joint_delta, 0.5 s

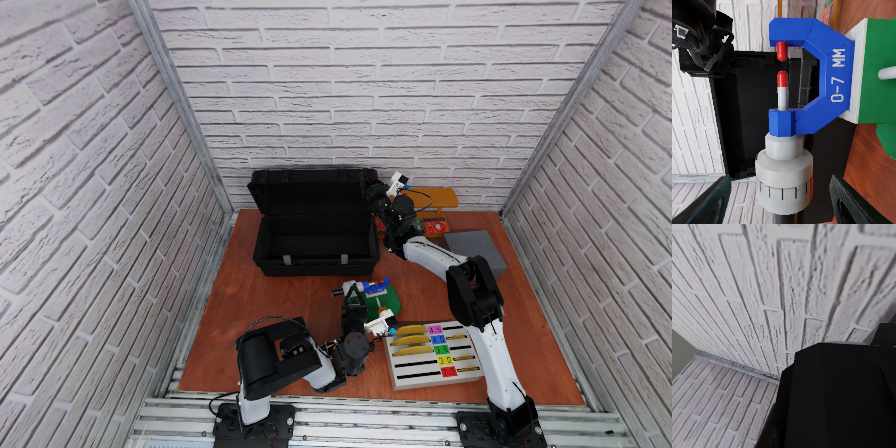R joints 28 138 110 46 -4 82, 610 28 311, 81 50 30, 33 3 -94, 7. L joints -64 106 27 76 -63 87, 285 55 143, 100 -2 -4, -4 -1 -100, 70. Camera -91 82 894, 65 3 -76, 3 -100 -2

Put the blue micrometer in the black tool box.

R500500500500500500499 L540520520505556501499
